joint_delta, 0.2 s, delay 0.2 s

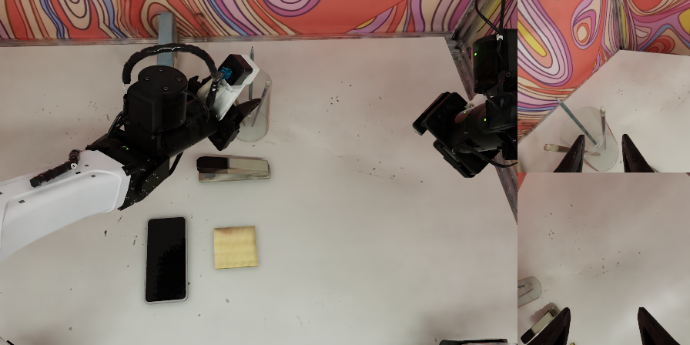R joints 0 82 73 -56 1 45, 339 -308 181, 42 -1 -91, -65 -70 -29, 64. L joints -33 101 60 24 13 18, 421 -8 192, 66 -69 -29, -75 -62 -23, 34. Camera 0 5 723, 47 -5 -88, -3 -100 4

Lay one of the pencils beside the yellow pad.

R500500500500500500501 L495512493540473471499
